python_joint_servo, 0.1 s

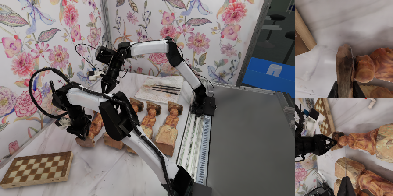R joints 26 130 126 -56 -33 35, 452 14 189, 16 67 -73, 6 -74 -67, 1. L joints -13 144 138 -85 1 -21, 466 198 75, -2 -1 -100, 15 -99 0, 23. Camera 11 595 675, 28 -75 -59, -94 -34 -1
right.servo_j([0.448, 2.263, 2.207, -0.979, -0.569, 0.608])
right.gripper.move(0.001)
left.servo_j([-0.220, 2.511, 2.402, -1.483, 0.017, -0.372])
left.gripper.move(0.023)

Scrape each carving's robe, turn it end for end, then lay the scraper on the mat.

right.servo_j([0.495, 2.361, 2.308, -0.986, -0.549, 0.613])
right.gripper.move(0.000)
left.gripper.move(0.000)
